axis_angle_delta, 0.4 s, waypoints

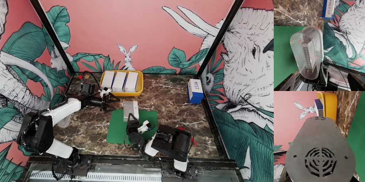R 247 -2 128, 95 31 -9, -13 13 -98, 61. L 301 90 187, 10 -93 -35, 10 -34 93, 94. Camera -106 -73 878, 60 5 -80, 8 -100 0

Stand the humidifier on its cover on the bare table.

right position: 0.6 0.0 3.4; rotation: 0.97 -0.18 -0.14 11.1; gripper: 2.0
left position: -0.1 0.0 0.1; rotation: 0.80 -0.59 0.13 0.5; gripper: 9.5
